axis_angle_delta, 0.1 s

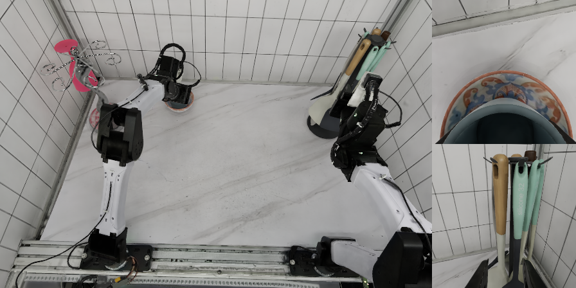R 405 -356 321, 96 -29 -2, -29 -96 0, 29. L 598 179 67, 57 -12 -81, -20 -98 0, 71. Camera -126 30 850, 54 -1 -84, 2 -100 2

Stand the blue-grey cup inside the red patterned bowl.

right position: 0.0 0.0 0.0; rotation: 0.03 0.21 0.98 0.1; gripper: 2.8
left position: 0.3 -0.2 -1.2; rotation: 0.10 -0.68 0.73 0.6; gripper: 5.5
